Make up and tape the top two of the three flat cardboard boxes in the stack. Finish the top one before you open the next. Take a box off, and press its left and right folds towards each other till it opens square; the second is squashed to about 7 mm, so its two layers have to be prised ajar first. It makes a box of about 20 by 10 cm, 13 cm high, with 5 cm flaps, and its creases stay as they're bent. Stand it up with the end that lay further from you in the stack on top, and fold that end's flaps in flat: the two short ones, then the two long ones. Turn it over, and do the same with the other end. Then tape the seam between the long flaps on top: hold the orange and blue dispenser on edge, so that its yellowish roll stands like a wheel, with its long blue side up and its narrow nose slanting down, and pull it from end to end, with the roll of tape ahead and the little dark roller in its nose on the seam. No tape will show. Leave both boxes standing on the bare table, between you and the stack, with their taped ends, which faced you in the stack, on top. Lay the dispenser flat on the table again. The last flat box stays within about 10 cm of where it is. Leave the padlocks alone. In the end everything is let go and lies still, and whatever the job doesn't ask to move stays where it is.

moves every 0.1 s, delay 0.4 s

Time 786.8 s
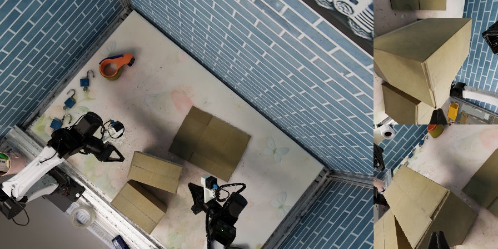C585 R508786217435546561573561531000 L444787240574553459549415479000

R501537504472516547500 L509520504470476500540
R498534500472513546500 L506517500470477499540
R494533496472511545500 L503516498471478499521
R493526493476508539500 L500511497474481498514
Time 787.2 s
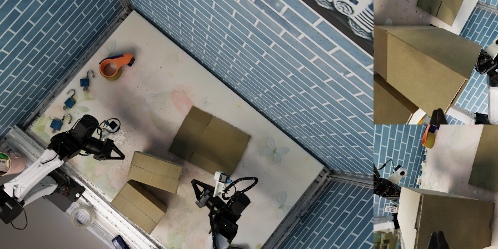C585 R510795220433534566543590498000 L444797242581548465556420520007

R492521491479506533500 L499509495477484498500
R495513492484504525500 L498506495482488498500
R496510493488502519500 L498504495486491498500
R497509495491501514500 L500499497491494497500
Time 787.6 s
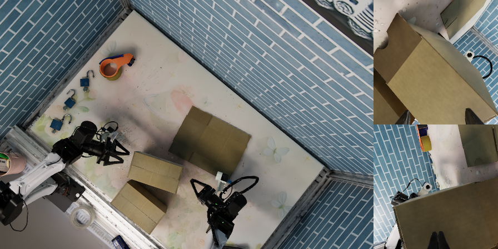C585 R509805219430523568499595467000 L444807241586542471551434556057

R497510496493501511500 L501496498494496497500
R497511496494501508500 L500495497497498498500
R497512496496500506500 L499498496
R498512496497500504500 L499499496
